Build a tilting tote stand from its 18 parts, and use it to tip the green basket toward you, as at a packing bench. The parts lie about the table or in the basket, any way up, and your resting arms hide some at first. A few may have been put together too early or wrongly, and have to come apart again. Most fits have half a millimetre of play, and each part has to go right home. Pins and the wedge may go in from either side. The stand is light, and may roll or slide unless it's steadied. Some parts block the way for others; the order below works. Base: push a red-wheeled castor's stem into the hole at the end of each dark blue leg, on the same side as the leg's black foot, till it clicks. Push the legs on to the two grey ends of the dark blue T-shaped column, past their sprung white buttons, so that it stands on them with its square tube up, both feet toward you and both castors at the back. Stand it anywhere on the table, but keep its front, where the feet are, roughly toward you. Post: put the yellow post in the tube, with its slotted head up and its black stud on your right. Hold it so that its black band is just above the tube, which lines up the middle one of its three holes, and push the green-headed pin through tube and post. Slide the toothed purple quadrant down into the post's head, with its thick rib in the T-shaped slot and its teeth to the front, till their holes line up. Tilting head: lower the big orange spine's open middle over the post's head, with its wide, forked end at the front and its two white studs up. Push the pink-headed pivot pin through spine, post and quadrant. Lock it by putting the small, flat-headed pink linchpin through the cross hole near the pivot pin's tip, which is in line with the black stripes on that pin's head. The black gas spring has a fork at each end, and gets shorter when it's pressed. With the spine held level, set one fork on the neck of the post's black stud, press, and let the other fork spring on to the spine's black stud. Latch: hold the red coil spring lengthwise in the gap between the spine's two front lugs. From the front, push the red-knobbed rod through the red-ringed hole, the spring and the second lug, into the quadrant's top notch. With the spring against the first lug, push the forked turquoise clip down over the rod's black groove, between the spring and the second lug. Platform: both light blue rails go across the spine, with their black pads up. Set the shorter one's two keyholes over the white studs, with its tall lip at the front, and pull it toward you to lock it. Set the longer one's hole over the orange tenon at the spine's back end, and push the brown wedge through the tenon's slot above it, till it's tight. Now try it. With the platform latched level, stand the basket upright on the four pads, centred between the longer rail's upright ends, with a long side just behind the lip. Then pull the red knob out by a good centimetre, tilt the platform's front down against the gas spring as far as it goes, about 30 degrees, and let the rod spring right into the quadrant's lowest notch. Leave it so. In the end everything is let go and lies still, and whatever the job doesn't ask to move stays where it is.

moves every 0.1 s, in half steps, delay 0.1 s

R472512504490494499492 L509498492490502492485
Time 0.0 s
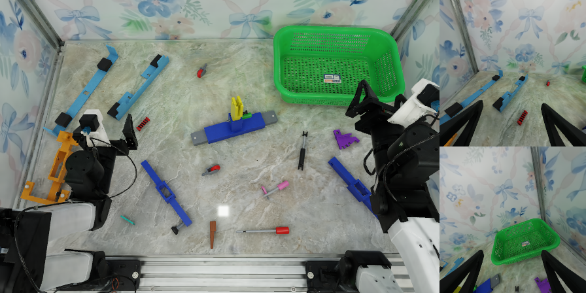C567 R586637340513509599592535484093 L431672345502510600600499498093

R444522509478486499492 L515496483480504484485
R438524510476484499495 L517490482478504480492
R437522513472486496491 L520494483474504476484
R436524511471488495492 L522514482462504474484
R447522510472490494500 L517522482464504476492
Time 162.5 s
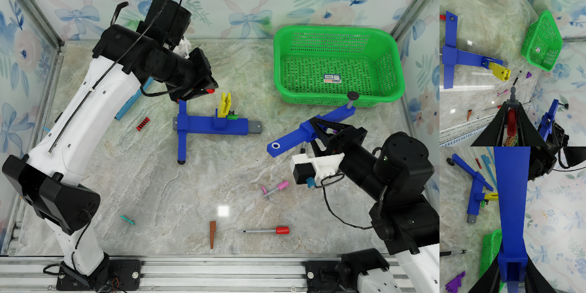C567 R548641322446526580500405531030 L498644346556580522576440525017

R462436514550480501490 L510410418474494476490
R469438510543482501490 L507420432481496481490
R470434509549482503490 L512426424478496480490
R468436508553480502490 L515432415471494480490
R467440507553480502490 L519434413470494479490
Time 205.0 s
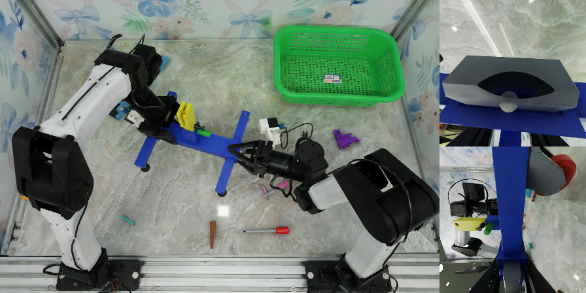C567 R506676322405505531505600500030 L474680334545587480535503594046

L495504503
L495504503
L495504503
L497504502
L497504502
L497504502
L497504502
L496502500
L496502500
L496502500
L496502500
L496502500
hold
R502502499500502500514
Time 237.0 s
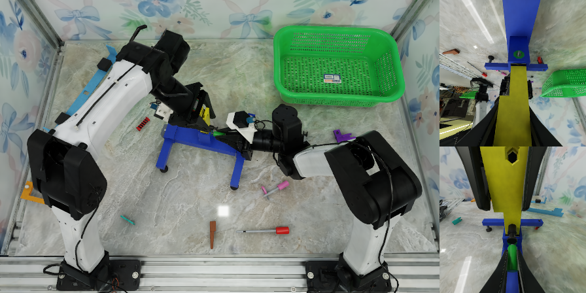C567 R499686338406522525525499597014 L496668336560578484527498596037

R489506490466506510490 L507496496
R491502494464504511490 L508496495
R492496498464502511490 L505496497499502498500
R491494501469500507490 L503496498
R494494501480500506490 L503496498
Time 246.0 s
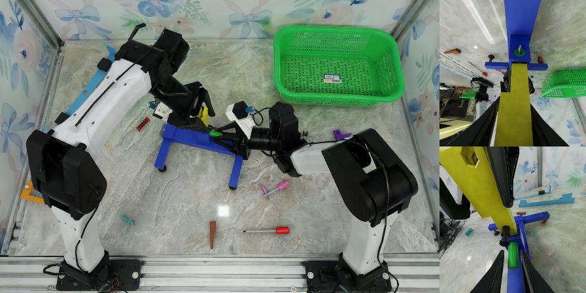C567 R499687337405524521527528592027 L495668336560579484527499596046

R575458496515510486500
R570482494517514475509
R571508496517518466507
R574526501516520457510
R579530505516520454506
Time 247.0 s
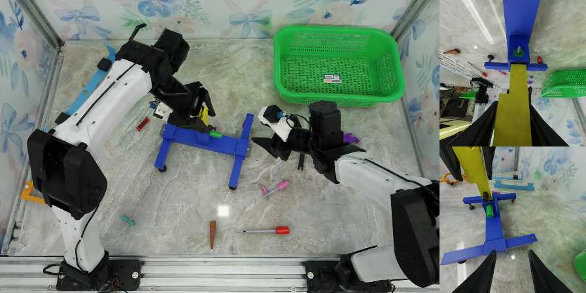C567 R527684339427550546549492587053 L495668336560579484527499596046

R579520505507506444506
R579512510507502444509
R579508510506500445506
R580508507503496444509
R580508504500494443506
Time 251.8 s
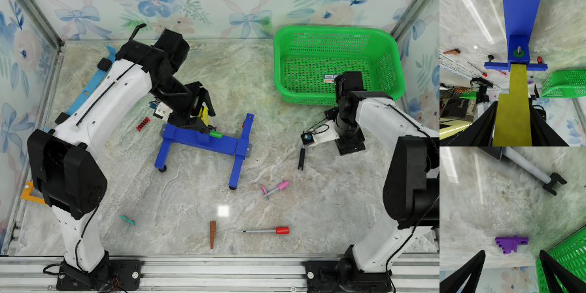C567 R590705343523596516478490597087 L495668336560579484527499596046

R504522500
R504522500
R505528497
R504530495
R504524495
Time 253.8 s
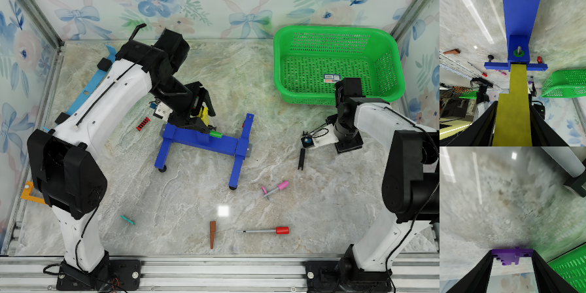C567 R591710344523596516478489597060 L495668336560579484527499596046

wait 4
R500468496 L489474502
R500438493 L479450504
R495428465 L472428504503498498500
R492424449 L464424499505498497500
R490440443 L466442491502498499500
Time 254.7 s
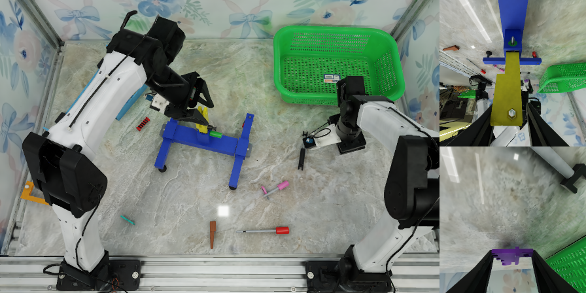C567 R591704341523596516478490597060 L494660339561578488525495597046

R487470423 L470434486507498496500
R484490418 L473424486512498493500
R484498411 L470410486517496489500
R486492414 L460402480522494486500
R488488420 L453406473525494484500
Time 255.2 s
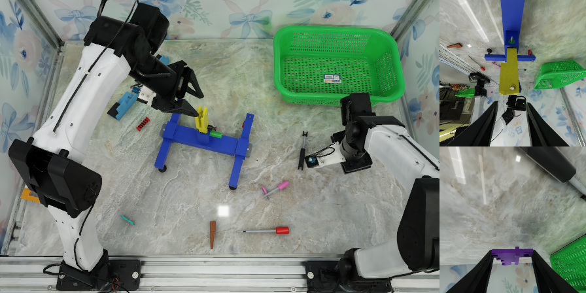C567 R589700324523596515477491597060 L489650340562578493521492597046

R488490420 L448416466525492484500
R482488419 L445454461519492486500
R479486417 L447484460515492486500
R479484417 L447506460511492488500
R474476424504508507490 L469500477513496490500
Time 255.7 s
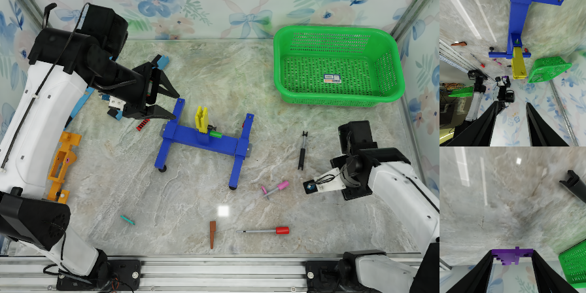C567 R585698307522596517476488596060 L476642332566575504511484598046

R469468432507514512490 L490486492515500490500
R467464450513520525490 L504480502515504490500
R464464461516522533490 L504484500512504493500
R459466472514524541490 L502484496510504494500
R452464480514522545490 L501484494508504495500
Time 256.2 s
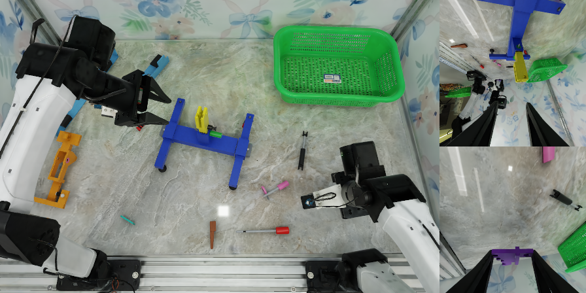C567 R579690297511595528486474596060 L474643331568573508509481598046

R446458489514522548490 L501486494507504496500
R441448499515520550490 L500490496505502497500
R436438507517520553490 L501496497
R433428514518518555490
R431424515517518558490
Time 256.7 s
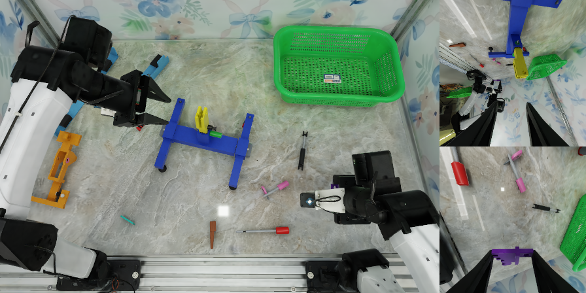C567 R570683295489593535505465594060 L474641330570571509510478597046

R431424515515516559490
R429422514514514560490
R429418514512512561490
R427414515512508561490
R423408517512506561490
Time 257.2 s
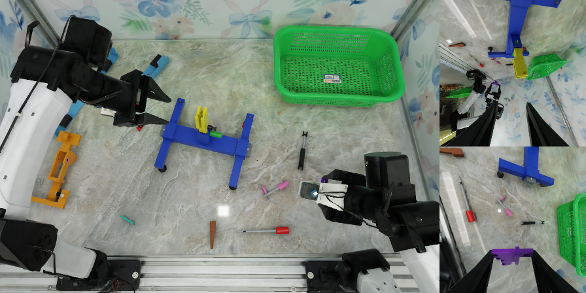C567 R560674295467585542523464591060 L474641330570571509510478597046

R423404520511502564490
R423400520511500564490
R420396519510498565490
R419392518510494565490
R419388518507490564490
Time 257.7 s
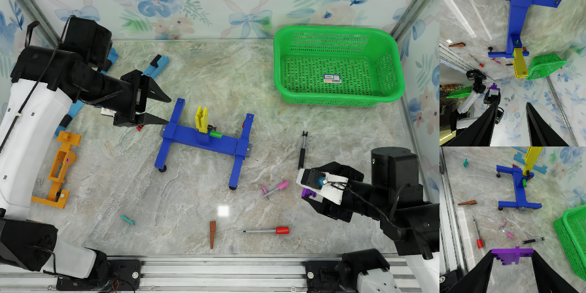C567 R547662297441568543537475590060 L474641330570571509510478597046

R421384517507488564490
R419386518503484562490
R419386518501482563490
R419390522500478561490
R422392525501476558490
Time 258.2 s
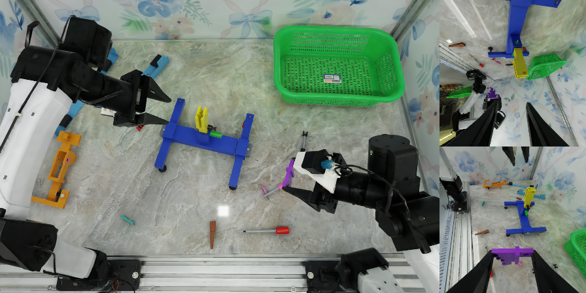C567 R535651299421549537537491592060 L474641330570571509510478597046

R419398532504478547490
R416404539506480536490
R426408539513486528490
R432416550515494521490
R433426556518498517490
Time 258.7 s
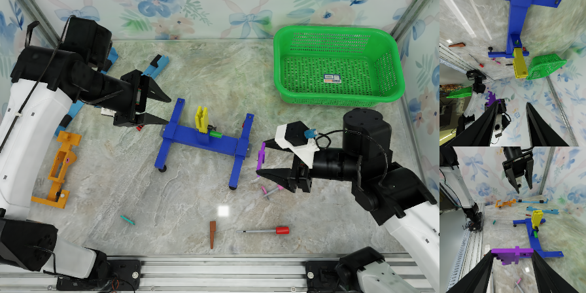C567 R520643305409535523527506596060 L474641330570571509510478597046

R430432565517500513490
R429442575518504510490
R431446578518506510490
R434448579518506510490
R434446579517506513490
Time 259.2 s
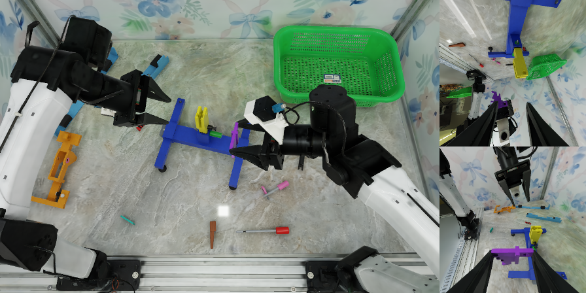C567 R507641315408534521524506597060 L474641330570571509510478597046

R431446578517504513490
R432446573517504513490
R451448554517504513490
R460456546516504511490
R464464541515504512490
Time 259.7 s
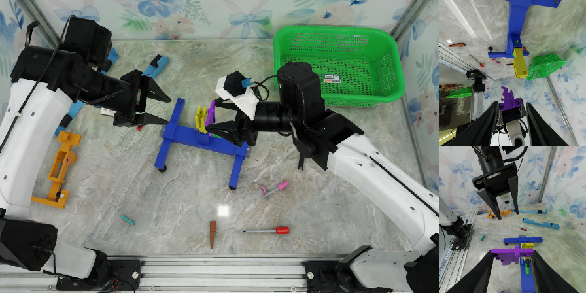C567 R496641327408533522525505597060 L474641330570571509510478597046

R461466543515502512490
R465472538515502512490
R471466532515502512490
R477462524516502511490
R481462519516502511490
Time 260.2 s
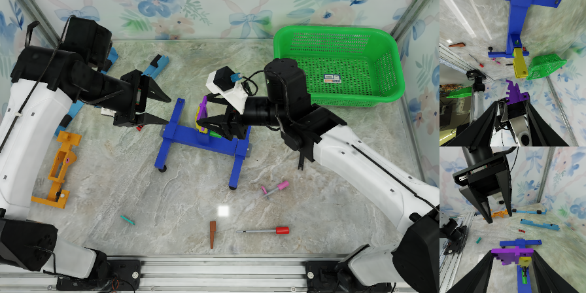C567 R491644332408533523526506596060 L474641330570571509510478597046

R485468517515502512490
R486474516514502510490
R488484515513502509490
R489488512510502508490
R489488509510500508490
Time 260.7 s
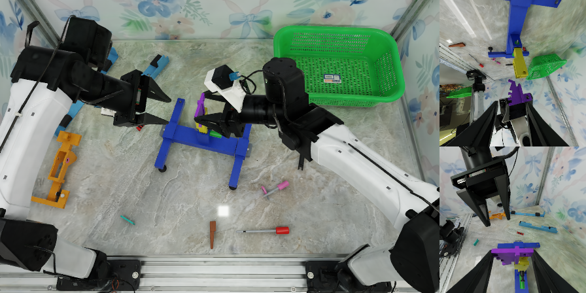C567 R490643334408531524526503596060 L474641330570571509510478597046

R489484509510500508490
R491480508510500508490
R491480508510500508490
R490480506509500506490
R492484505506500506490
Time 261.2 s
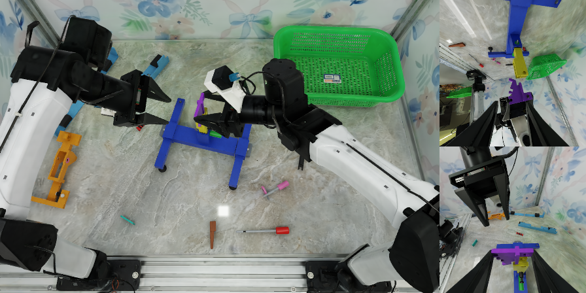C567 R490643334408529525526502596060 L474641330570571509510478597046

R493488504505500504490
R498490504
R499494503
R499496503
hold
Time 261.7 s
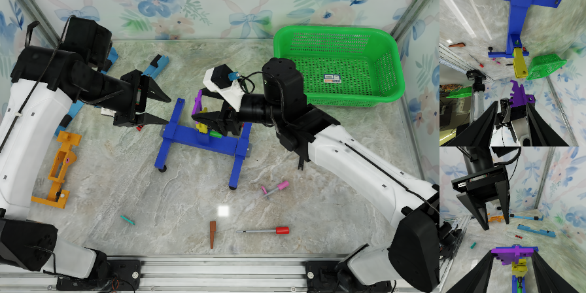C567 R489642335407527525526500597060 L474641330570571509510478597046

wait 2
R500504500
R500508500
R500514500500502500490
R499520498
R501520497
R501514497
R502508499
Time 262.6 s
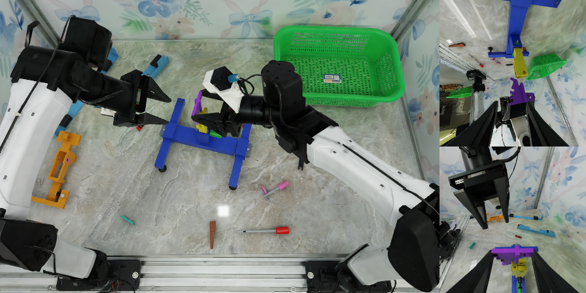C567 R489643335407527526527500596060 L474641330570571509510478597046

R502508499
R501510497
R501510497
R501508497
R501504497
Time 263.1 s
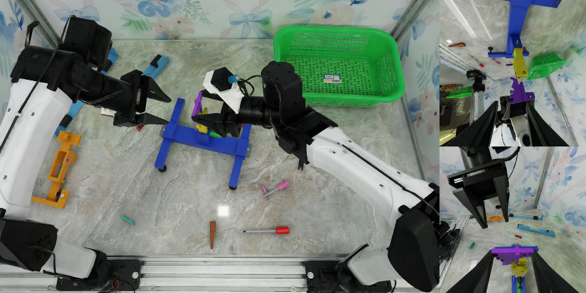C567 R489644335407527526527500596060 L474641330570571509510478597046

R500502500
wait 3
R502506499
R501510497
R502510499
R500508500
R500508500
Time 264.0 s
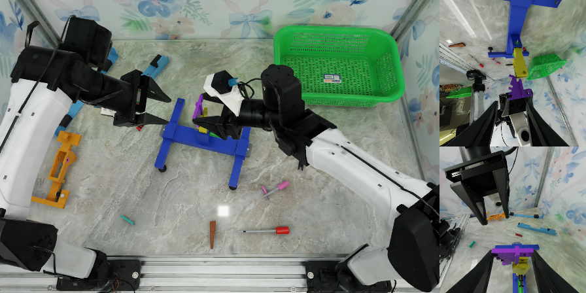C567 R489646334407527526527500596060 L474641330570571509510478597046

R501512502
R498510501
R499510503
R499510503
R501508502
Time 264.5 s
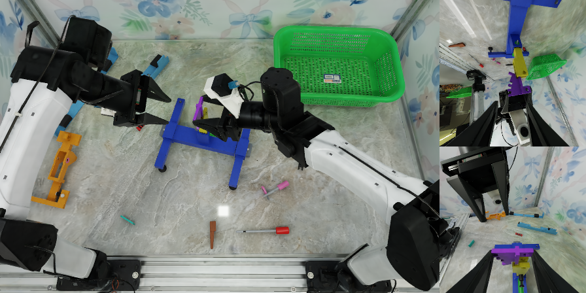C567 R489648334407527526527500596060 L474641330570571509510478597046

R500506500
R500500500
hold
hold
hold
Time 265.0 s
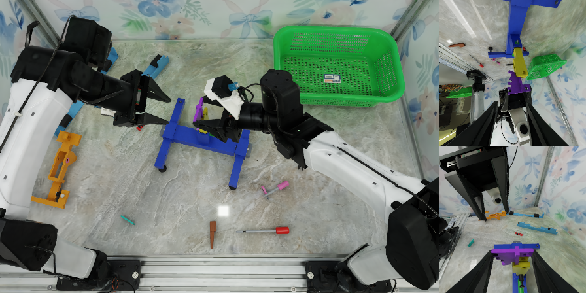C567 R489649334407527526527500596060 L474641330570571509510478597046

R501514502498502497490
R501530502496504493490
R501546502493504493490
R502554499493502493490
R503540501494502494490
R504540500494502494490
R504546500494500494490
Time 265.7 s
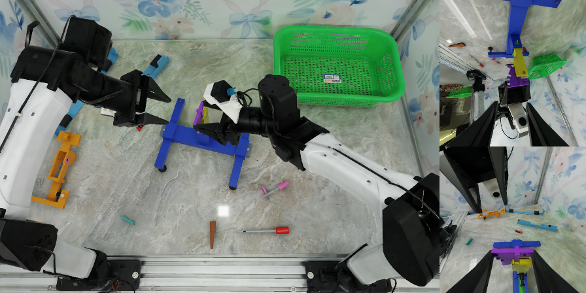C567 R489654334408528527528500596060 L474641330570571509510478597046

R503544498494500494490
R503546498494500494490
R505548497491502494490
R503554498490502492490
R503554498489502490490
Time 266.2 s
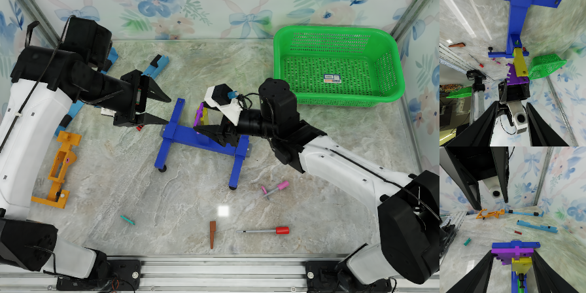C567 R489655334407526528528498596060 L474641330570571509510478597046

R505554497486500490490
R505554497485500488490
R503548498486500490490
R503544498489500490490
R504540500490500492490
R503536501490500492490
R503536501490500492490
R503536501490502492490
R503536501490502492490
R503536501490502492490
R503536501490500492490
R503536501490500492490
R502536499490500492490
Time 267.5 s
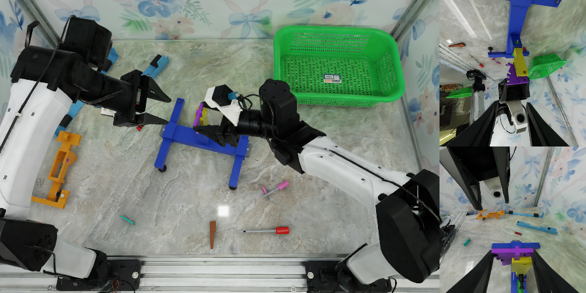C567 R489655334407524527528498596060 L474641330570571509510478597046

R503536498490500492490
R504534500490502492490
R504534500490502492490
R503534498490502492490
R503534498490502492490
R503534498490502492490
R502518499495500496490
R500502500500500500490
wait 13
R504506502494502494490
R506508506487502491490
R504514500486502490490
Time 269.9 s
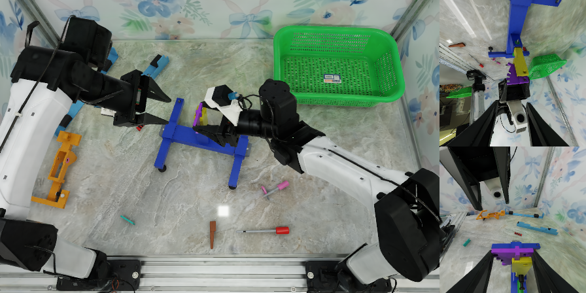C567 R488655335407524527527497596060 L474641330570571509510478597046

R501518494486500490490
R500524488486502492490
R498526485486502492490
R497524488487504491490
R498522489487504491490
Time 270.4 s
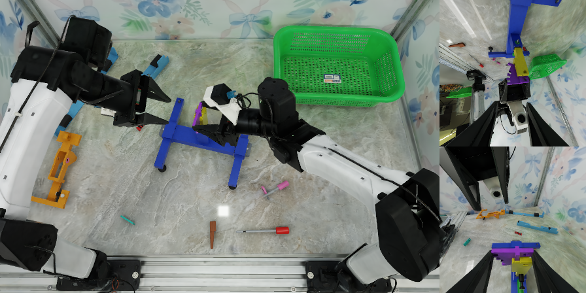C567 R488655335407525527527498596060 L474641330570571509510478597046

R503522498489506493490
R508522505490506492490
R510522508490504492490
R512524511490504492490
R513526509489502490490
R510528501487500491490
R505530492485500491490
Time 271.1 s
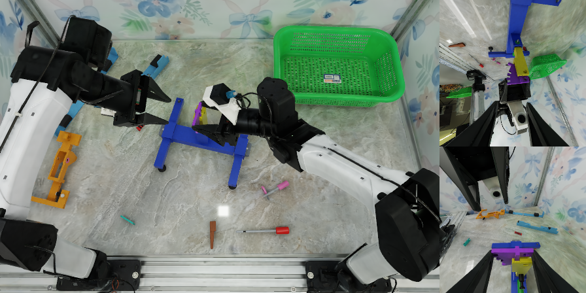C567 R488655335407526527527498596060 L474641330570571509510478597046

R500532486485500491490
R499530484484500493490
R499530484484502493490
R504530491486502492490
R506530499487504491490
R507530500487504491490
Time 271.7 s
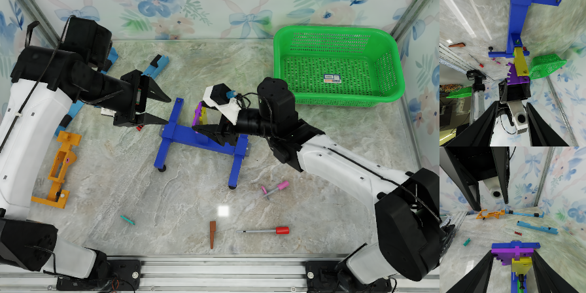C567 R488655335407525527527498596060 L474641330570571509510478597046

R506530499487504491490
R506530499487504491490
R506522499489504493490
R504516500492502495490
R504510500492502495490
R503506501495502496490
R503508501495502496490
R503506501495502496490
R503508501495502496490
R503508501495502496490
R503508501495502496490
R504510500493502497490
R503508501495502496490
R503506501495502496490
R503506501495502496490
R503506501
R503506501
R503506501
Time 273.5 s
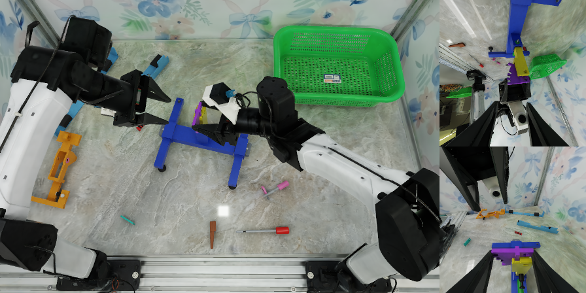C567 R488655335407526527527498596060 L474641330570571509510478597046

R503506501
R504508502496500498490
R505510504492500495490
R503516498490498495490
R500522488490496495490
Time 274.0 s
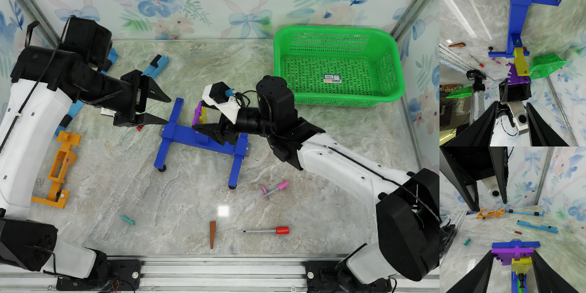C567 R488655335408528527528499596060 L474641330570571509510478597046

R496526482490498495490
R496528479488500496490
R497526483490502495490
R496526486491502496490
R501524497491502496490
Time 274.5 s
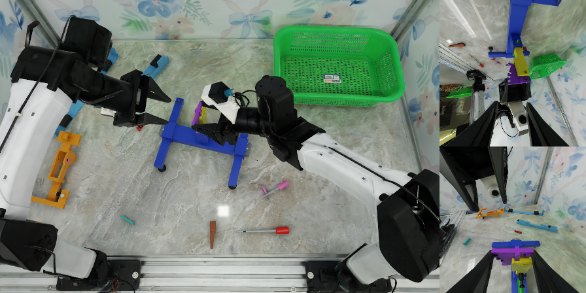C567 R488655335408528527528499596060 L474641330570571509510478597046

R506524506492504495490
R511526510492502495490
R513526513492500495490
R511530507490498495490
R507532500490496495490
R504534491490498495490
R498534482487498494490
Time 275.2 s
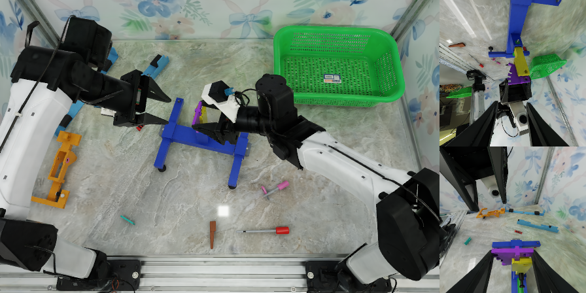C567 R488655335408528526527499596060 L474641330570571509510478597046

R495534477486498497490
R496534479486500497490
R500532486488502496490
R504532495488502496490
R506532499488502496490
R505532497488502496490
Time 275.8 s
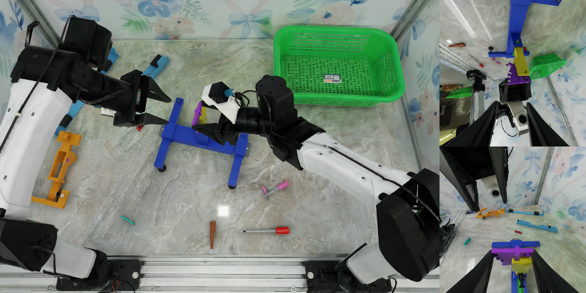C567 R488655335408528527528499596060 L474641330570571509510478597046

R505532497488502496490
R503524498491500496490
R502518499494500499490
R502512499
R500508500496500500490
R500508500
R502508499
R500508500
R500508500
R500508500
R500508500
R500508500
R500508500
R500508500
R500508500
R500508500
R500508500
R502508499
R500504500498500501490
R499500498
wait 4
R499500498500500500514
R499500498500500500508
R499500498500500500507
R496474500509496506500
R490436504521494515500
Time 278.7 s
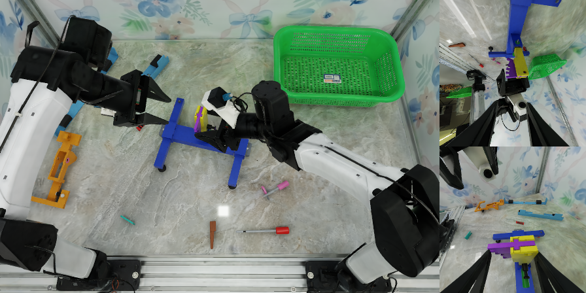C567 R490665334411538526531507595068 L474641330570571509510478597046

R489430505524494516500
R490430506524494516500
R490436504521494515500
R490444504517496513500
R495462503513498509500
